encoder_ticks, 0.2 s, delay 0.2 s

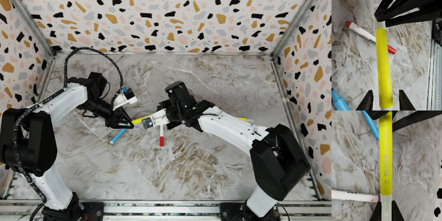R joints 38 104 69 -16 -15 -75, 341 18 104, 32 58 -75, 78 29 56, 14. L joints -10 110 76 -62 49 49, 303 123 103, -19 -74 -65, -77 -29 56, 33. Camera -27 -9 819, 47 0 -88, 0 -100 0
2479,3228,2831,1866,1879,1195,14,1933,3301,2918,1342,2604,2611,33

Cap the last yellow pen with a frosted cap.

2254,3179,2819,1660,1829,1090,0,1912,2863,2406,1838,2224,2290,35
